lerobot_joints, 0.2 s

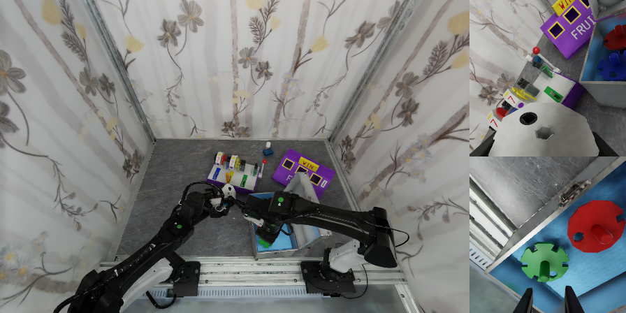R joints 67 87 76 -76 1 14, 105 -59 158, 1 1 -100, 80 -59 1, 29. L joints -36 48 23 6 8 42, 245 101 200, 68 -66 -33, -68 -39 -62, 75. Camera -127 73 901, 63 -1 -77, -1 -100 1
{"right_j1.pos": 67.5, "right_j2.pos": 86.9, "right_j3.pos": 75.6, "right_j4.pos": -76.0, "right_j5.pos": 1.2, "right_j6.pos": 13.8, "right_grip.pos": 30, "left_j1.pos": -35.8, "left_j2.pos": 48.4, "left_j3.pos": 23.0, "left_j4.pos": 6.4, "left_j5.pos": 7.9, "left_j6.pos": 41.7, "left_grip.pos": 77}

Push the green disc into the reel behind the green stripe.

{"right_j1.pos": 67.4, "right_j2.pos": 87.9, "right_j3.pos": 76.3, "right_j4.pos": -76.9, "right_j5.pos": 0.4, "right_j6.pos": 13.7, "right_grip.pos": 31, "left_j1.pos": -35.8, "left_j2.pos": 48.4, "left_j3.pos": 23.0, "left_j4.pos": 6.4, "left_j5.pos": 7.9, "left_j6.pos": 41.7, "left_grip.pos": 35}
